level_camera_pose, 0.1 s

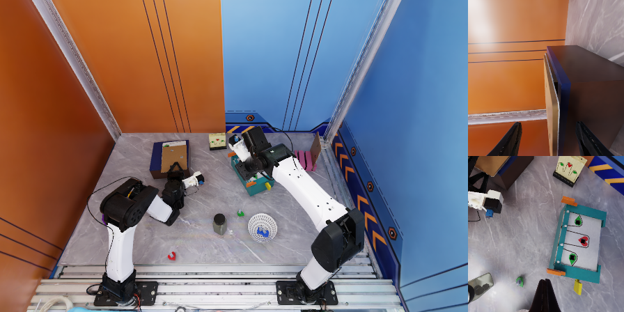R 37 645 499, -29 82 50, 77 -11 63, 0. L -254 790 602, -16 6 99, -2 100 -7, 55. Camera 879, 0 76 65, 100 0 0
R509661375471582550577489563000 L436698400484506599498600493055

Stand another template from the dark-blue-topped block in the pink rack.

L436697400484506599499600494039
